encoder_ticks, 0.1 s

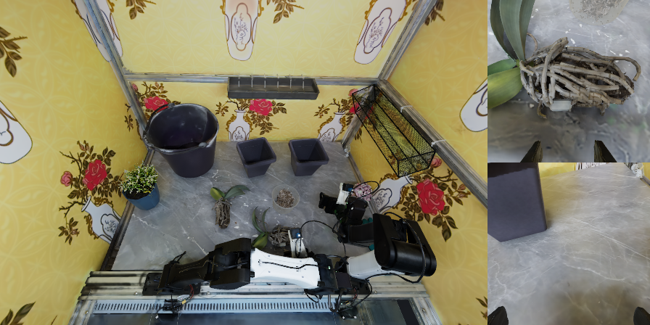R joints -12 84 10 49 -10 6, 332 -353 64, 91 -4 -41, -11 -98 -15, 93. L joints -93 134 114 -79 -42 -106, 88 -123 87, 68 9 -73, 14 -99 1, 39. Camera -141 67 857, 65 -2 -76, -1 -100 2
1908,3000,2159,2602,1939,2111,93,986,3571,3342,1144,1573,847,39

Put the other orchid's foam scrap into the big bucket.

1908,3000,2159,2602,1939,2111,93,985,3573,3343,1130,1557,844,40
